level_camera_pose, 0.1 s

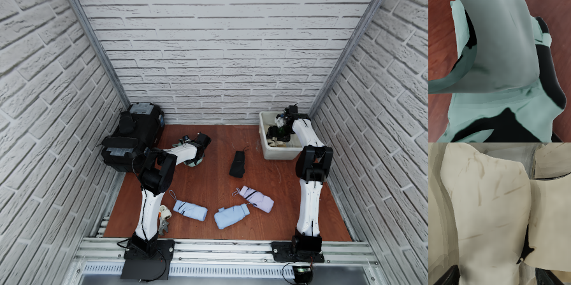R 337 773 647, -24 91 33, 96 26 -3, 72. L -143 842 568, -32 82 47, 85 2 53, 64. Camera 861, -1 78 62, 100 1 0
R584693412476591533596526497072 L464710392468582547585502553064

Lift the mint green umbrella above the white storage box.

R584683412477589539597526498073 L468702392474582550586497551023
